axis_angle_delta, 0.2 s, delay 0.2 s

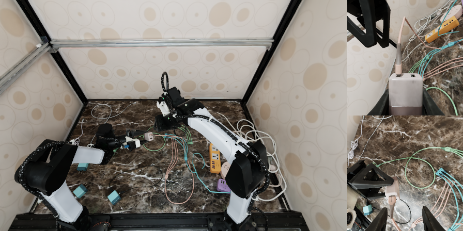R 359 -2 219, 27 52 -81, 43 -82 -38, 48. L 350 71 148, 29 -95 -11, -67 -12 -74, 40. Camera -60 -58 798, 64 -1 -77, -1 -100 0

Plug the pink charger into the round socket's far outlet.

right position: 0.7 3.9 -0.4; rotation: 0.43 -0.72 0.54 9.6; gripper: 4.8
left gripper: 0.0
